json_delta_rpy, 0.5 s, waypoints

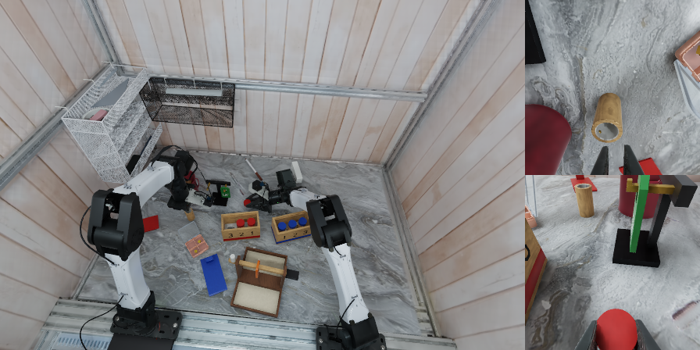R 453 50 27, -8 93 -36, 100 8 1, 29. L 366 270 90, 2 0 -100, -100 8 -2, 13. Camera -106 -41 880, 64 4 -77, 9 -100 2

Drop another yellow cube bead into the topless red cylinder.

{"right": {"grip": 0.19}, "left": {"position": {"x": -112.6, "y": -52.2, "z": -15.6}, "rotation": {"roll": -1.9, "pitch": -1.8, "yaw": 16.6}, "grip": 0.13}}
